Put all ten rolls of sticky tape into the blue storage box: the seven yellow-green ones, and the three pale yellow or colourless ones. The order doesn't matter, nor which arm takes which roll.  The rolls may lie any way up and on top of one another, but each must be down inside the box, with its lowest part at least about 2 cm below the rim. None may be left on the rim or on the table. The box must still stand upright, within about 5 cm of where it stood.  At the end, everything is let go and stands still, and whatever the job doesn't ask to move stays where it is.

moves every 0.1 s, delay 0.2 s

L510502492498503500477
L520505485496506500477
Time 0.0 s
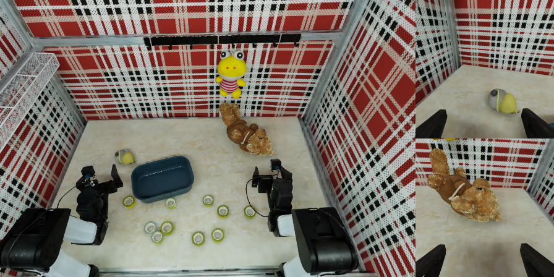C551 R558697375502525597600497498086 L399688370477505597597497523087

L532507475489512502488
L539506472483516503500
L547511464477523508500
L556527458470529512500
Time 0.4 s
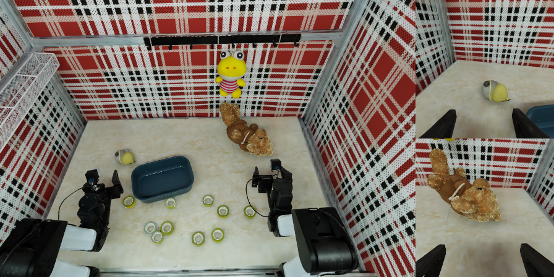C551 R558697375502525597600497498086 L405688365484510598599498516065

L563545451463536517500
L566552446460539521500
L561545448456539522500
L555537449452537523500
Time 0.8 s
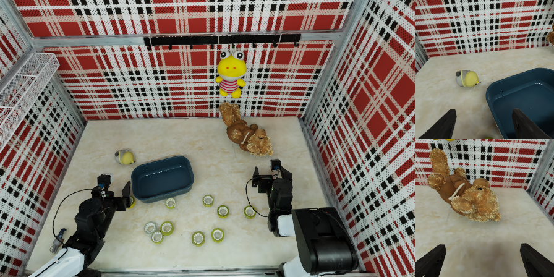C551 R558697375502525597600497498086 L423688353511527596599507486065

L551533448453536524500
L550535441454536524500
L547540437464534521500
L542536440474531517500
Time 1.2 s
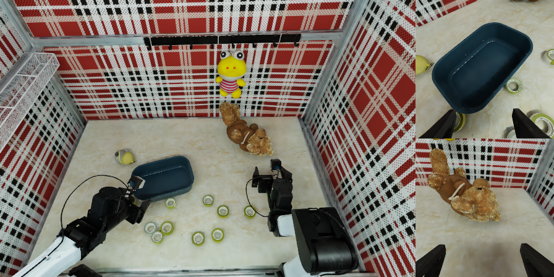C551 R558697375502525597600497498086 L443695342534566567583512446065

L529529456483522512500
L519523474487514510500
L510509490493507505500
L506499498497503502500
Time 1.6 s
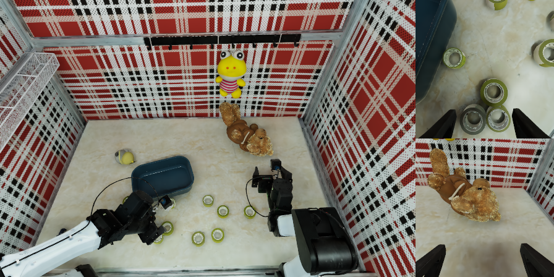C551 R558697375502525597600497498086 L457708324535588532560506420065

L504493500
L505493500
L504493500
L504494500
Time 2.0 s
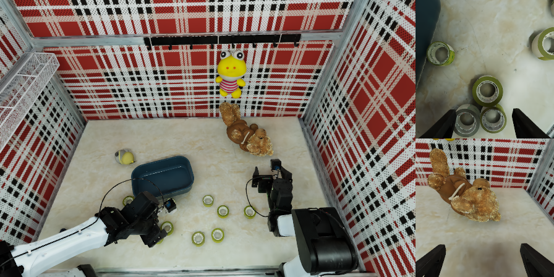C551 R558697375502525597600497498086 L457711323532591527558504418065

L504495500
L503497499
hold
hold
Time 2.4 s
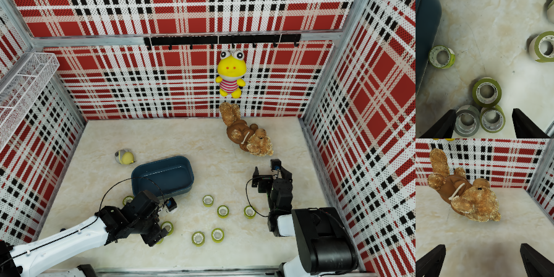C551 R558697375502525597600497498086 L458710323533591527557504418065

hold
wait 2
L503508503498500502500
L505516504495501505500
L507523505493501507500
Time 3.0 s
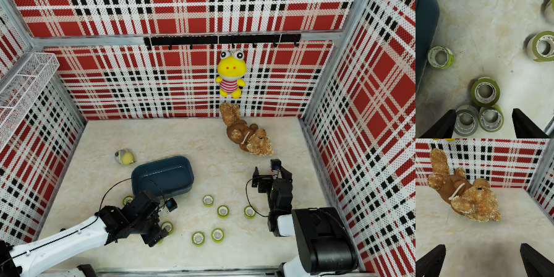C551 R558697375502525597600497498086 L458710323533591526557504418065

L508524505493501507500
L507521505495501505500
L506518505496500504500
L505515504497500503500
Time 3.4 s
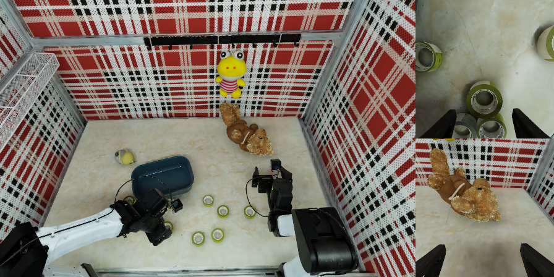C551 R558697375502525597600497498086 L460717324525595518556501417065

L504513503497500503500
L503508502
L502504502
L501501501
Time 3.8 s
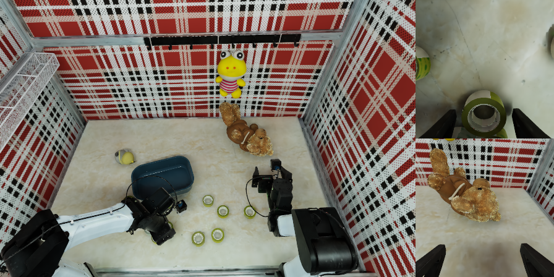C551 R558697375502525597600497498086 L461722325520597513555500417065

hold
hold
hold
hold
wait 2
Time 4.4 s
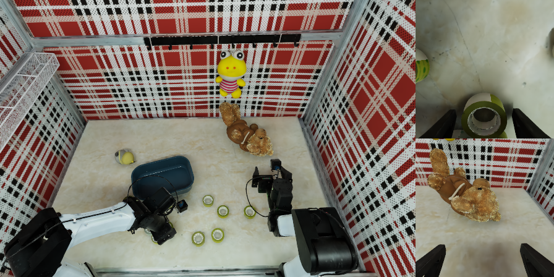C551 R558697375502525597600497498086 L461722325520597513555500417065

hold
L499501499500500500463
L499502499500500500463
L499501499500500500480
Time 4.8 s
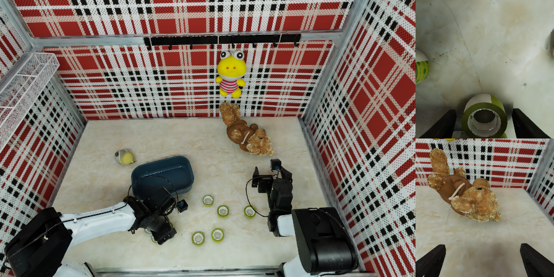C551 R558697375502525597600497498086 L462722325520597513555500417056

L499500499500500500481
L499487499503500497481
L499474500507500493490
L498448506513508490490
L497427512517517489490
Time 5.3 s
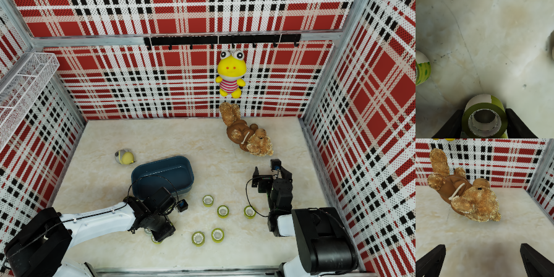C551 R558697375502525597600497498086 L462721325522596515555500417047

L494425531515524495490
L492429550511528502490
L489460567503524508490
L485491571496520512490
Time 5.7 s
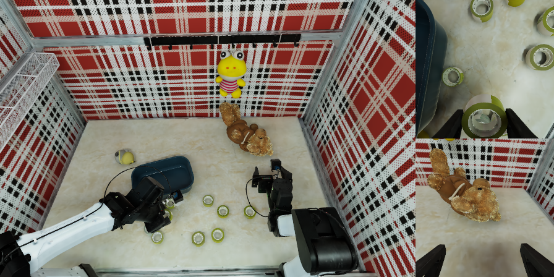C551 R558697375502525597600497498086 L462700333535590526544509411047

L483516562492511511490
L484520554492505507490
L489510538496501502490
L493502530499499500490
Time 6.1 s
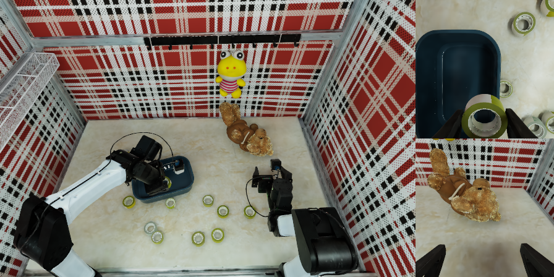C551 R558697375502525597600497498086 L459696359530593521532512406047

L496498515
L498497507
L497497502
L497497501
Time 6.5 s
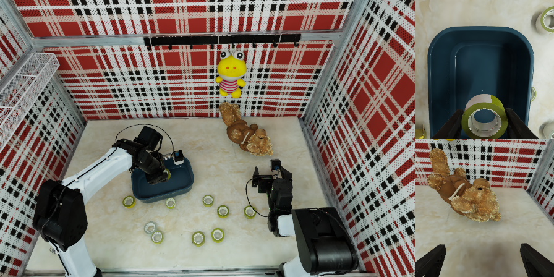C551 R558697375502525597600497498086 L458699368528594520532511406047

L497498501
L497498501
L498498501
hold
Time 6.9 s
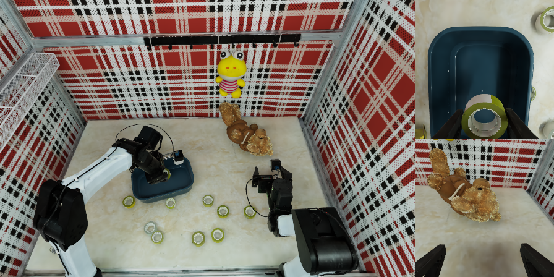C551 R558697375502525597600497498086 L458698368528594520532510406047

hold
hold
hold
hold
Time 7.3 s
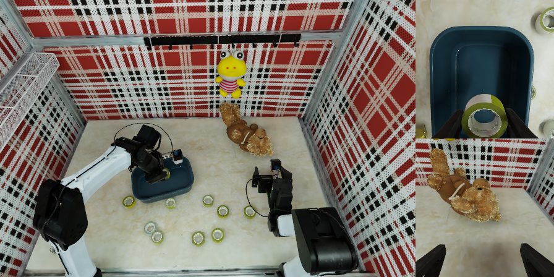C551 R558697375502525597600497498086 L457698368529594519532510406047

hold
L510507504499502500490
L520515507497505501490
L533531509495507502490
L540543507492509503490
L538547502492508504490
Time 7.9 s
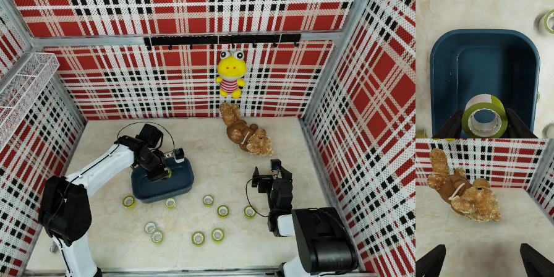C551 R558697375502525597600497498086 L459701371528594518531508405047

L530544501493507504490
L518532499495504503490
L512522500497503502490
L508511499
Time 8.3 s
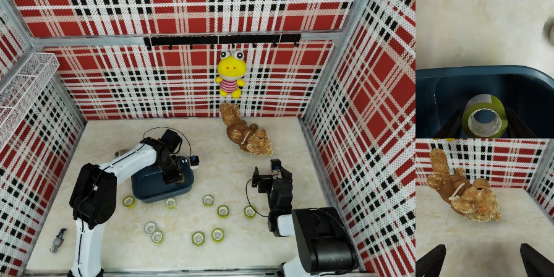C551 R558697375502525597600497498086 L470716373525597506523500403047

L506504499
L505501498
L505501497
L505502497
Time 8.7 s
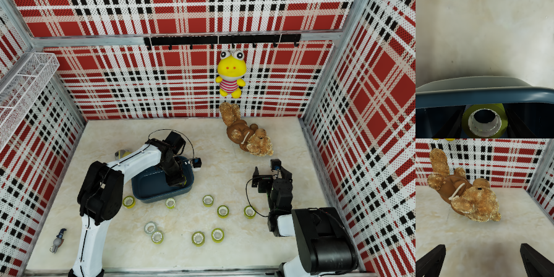C551 R558697375502525597600497498086 L471720374524597504522499403047

L505502496
L504502497
L502502498
hold
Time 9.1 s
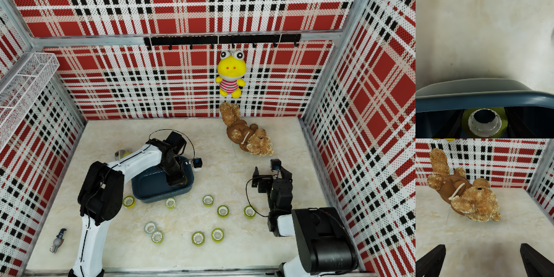C551 R558697375502525597600497498086 L472720373524597504521499402047

hold
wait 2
L499499500500499500518
L499499500500499500518
L496488500502499499515
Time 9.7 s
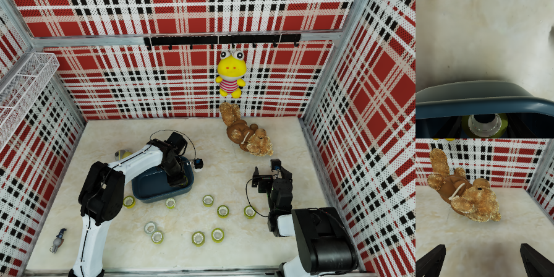C551 R558697375502525597600497498086 L473720373524597504521499402048

L493477499504498498500
L488457498510485498500
L485436497515474498500
L483422501522460495500
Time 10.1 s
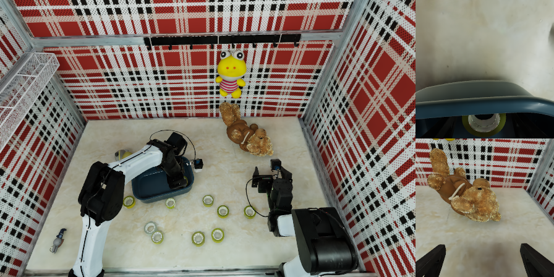C551 R558697375502525597600497498086 L472720372524597504522499402064

L485421507526451492500
L485434506525445487500
L485444507524442483500
L483449508523442478500
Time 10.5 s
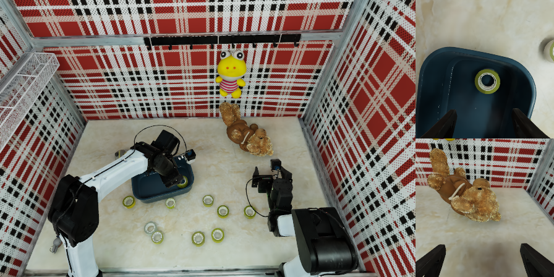C551 R558697375502525597600497498086 L468701370522593529552514415064

L483446508524444474500
L486452497524447470500
L489460485523449468500
L492481469521450464500
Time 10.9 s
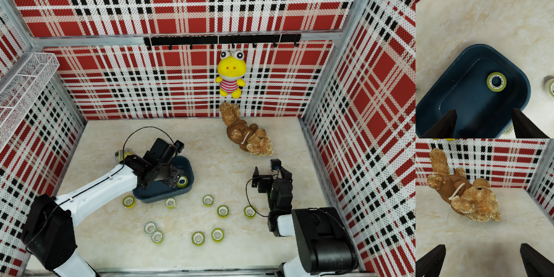C551 R558697375502525597600497498086 L465690368515583554587515453064

L494497461520450461500
L493522463516455468500
L493536470513461475500
L491540485508471488500
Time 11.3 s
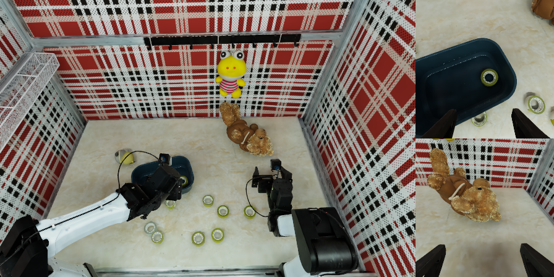C551 R558697375502525597600497498086 L465691353510571570599494491064

L491544495503480499500
L491534503502487504500
L492524504502491505500
L492508505504493502500
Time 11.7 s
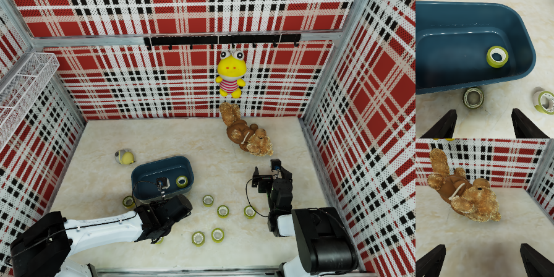C551 R558697375502525597600497498086 L465708345499570571598489513064

L493498505505495501500
L494492505506495500500
L494492505506496500500
L494492505505496500500
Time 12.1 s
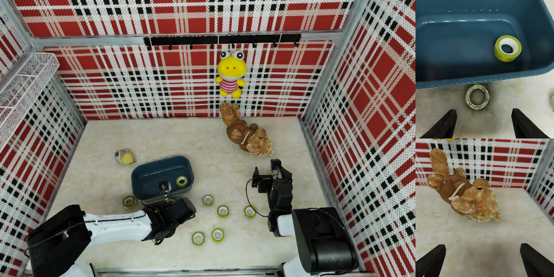C551 R558697375502525597600497498086 L464714345494572570598492516064

L494492504505496500500
L494494503504496500500
L495495502503497500500
L497496501
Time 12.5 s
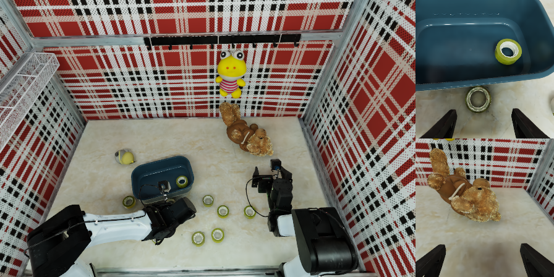C551 R558697375502525597600497498086 L464713346493570571598492518064

L498497500
L499498500
hold
hold
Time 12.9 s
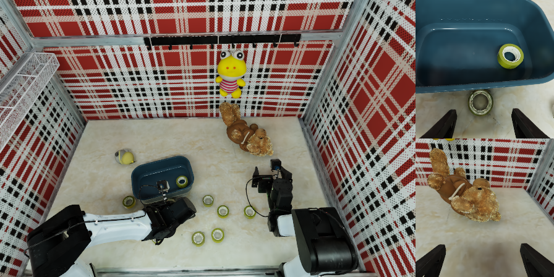C551 R558697375502525597600497498086 L463712346491568572598492520064

hold
hold
hold
hold
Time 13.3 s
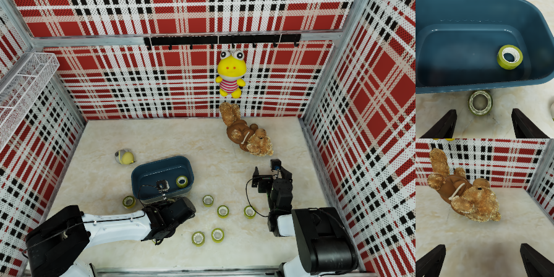C551 R558697375502525597600497498086 L463712346491568573598491520064

L498510503498499503500
L497518507497498505500
L497525508496498507500
L498528511495497507500
L500521513497497505500
L503516513498497503500
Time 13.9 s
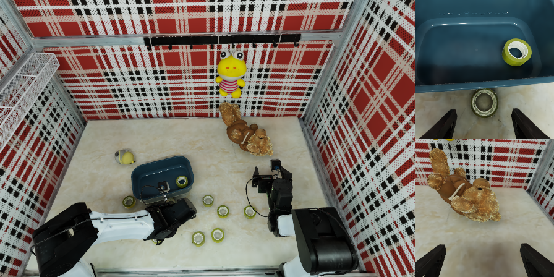C551 R558697375502525597600497498086 L462717347487570570598497521064

L503510509
L503507507
L502504506
L502504506
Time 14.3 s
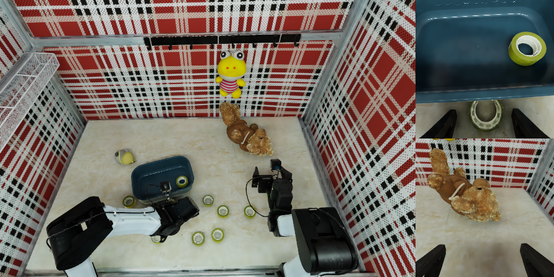C551 R558697375502525597600497498086 L461721348483571568597501523064

L502504505
L503504505
L502503504
L501502503
hold
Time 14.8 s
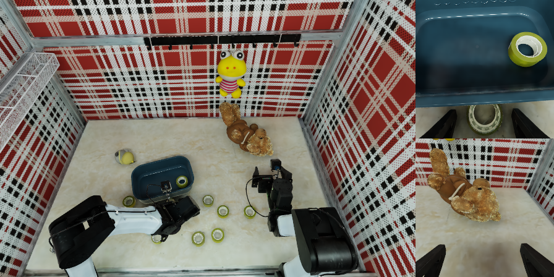C551 R558697375502525597600497498086 L462721349483571568597501524064

hold
hold
hold
L500500500500500501463
L500500500500500501463
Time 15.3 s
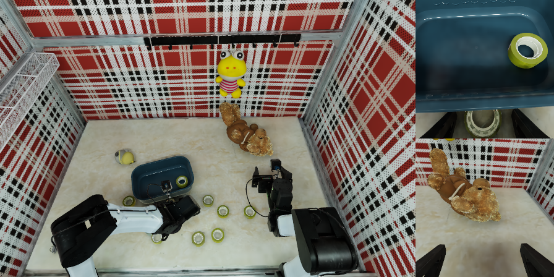C551 R558697375502525597600497498086 L462722350482571568597501524064

L500500500500500500481
L499499499500500501490
L501490491501503499490
L504482483502505497490
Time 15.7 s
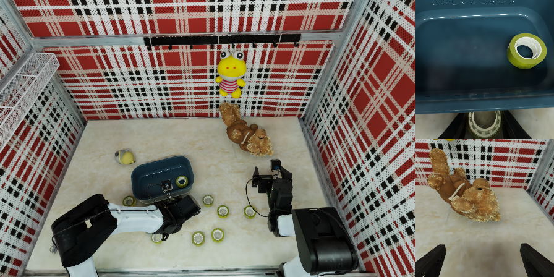C551 R558697375502525597600497498086 L462722350482571568597501524038

L507462472505514491490
L511444464507522485490
L512437482508522484490
L515438504508519484490
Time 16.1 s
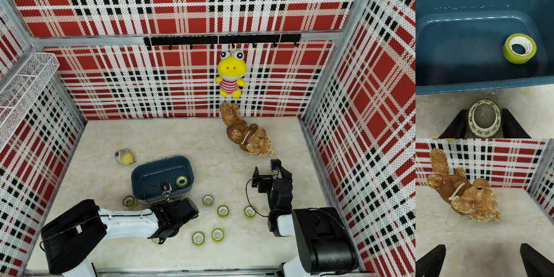C551 R558697375502525597600497498086 L462716345489570571598497518038

L512450535507517491490
L506458556507516497490
L508461573509518501490
L514464580511521503490
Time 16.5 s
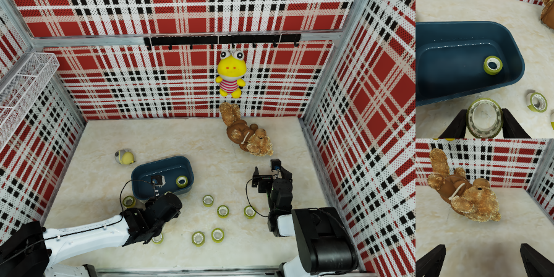C551 R558697375502525597600497498086 L462698348508564577599483504038

L516494573506523508490
L516517566503523511490
L517538546497520511490
L517547530494516508490
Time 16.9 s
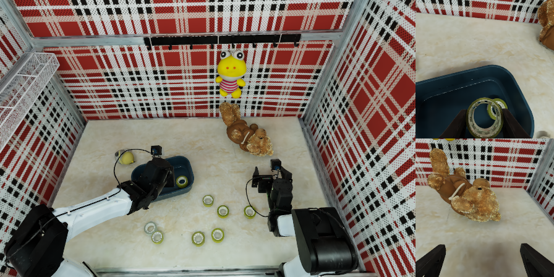C551 R558697375502525597600497498086 L460694374511561579599489494038

L517540516494512505490
L515533510496508502490
L513521508498506500490
L511515507499505498490
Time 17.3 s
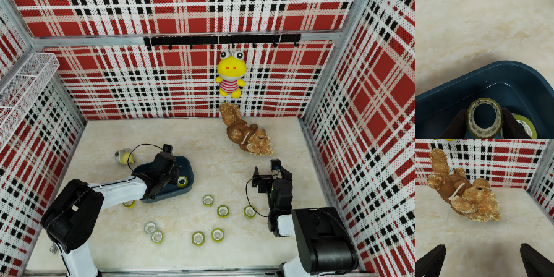C551 R558697375502525597600497498086 L461712383511571570599501483038

L511504507501504497490
L511497507502504496490
L510494505502503496490
L510494505502503496490
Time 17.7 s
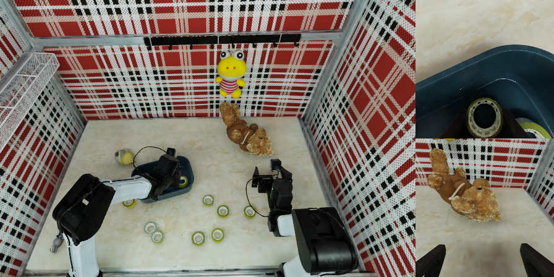C551 R558697375502525597600497498086 L461719383509574567598504482038

L509494504502503496490
L509495504502503496490
L508495503502503496490
L506496503501502497490
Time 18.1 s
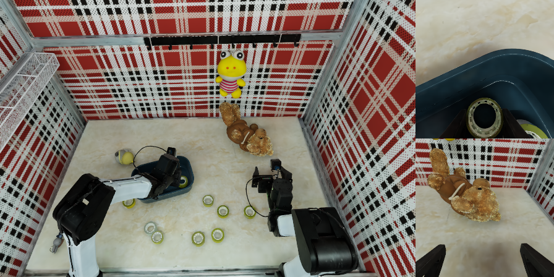C551 R558697374502525597600497498086 L462718384511573567598503481038

L504498502
L502499501
hold
hold
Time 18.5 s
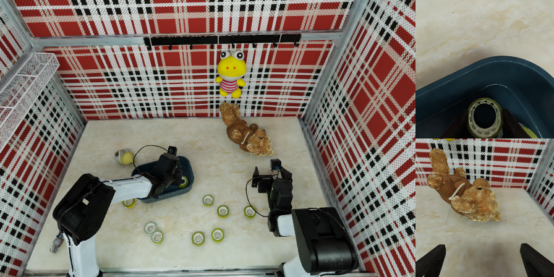C551 R558697374502525597600497498086 L464717384514572568598500479038

L498501499
L499501499
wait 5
L499500499500500501527
L499499499500500501527
L498488499502500499519
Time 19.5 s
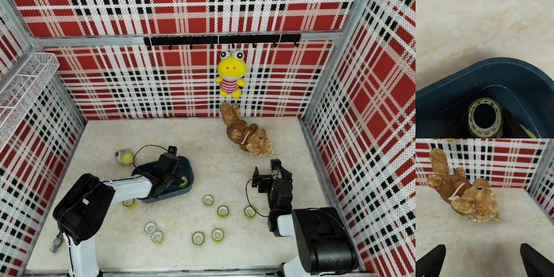C551 R558697374502525597600497498086 L464717385515572568598500479042

L497477499505500498500
L490455492508505497500
L482434486511510496500
L466426474513517498500
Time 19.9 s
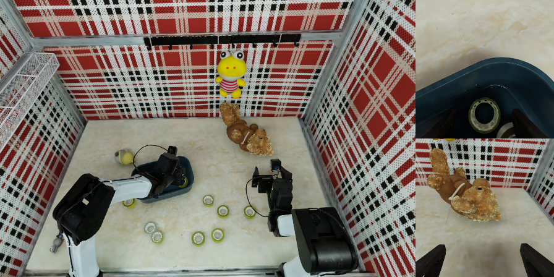C551 R558697374502525597600497498086 L464716384515572568598500479064

L456432465514523502500
L447455452513526507500
L446471446512528510500
L449479442514527512500
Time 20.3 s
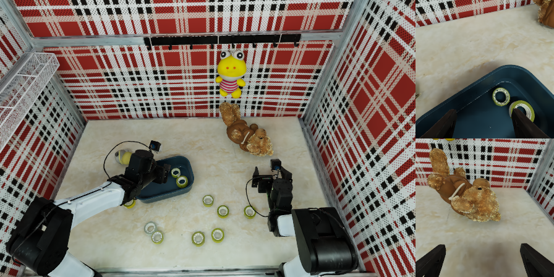C551 R558697374502525597600497498086 L450695378524561575595502468064

L452478443518525513500
L461486448518521513500
L468496454516517513500
L482528464502514509500
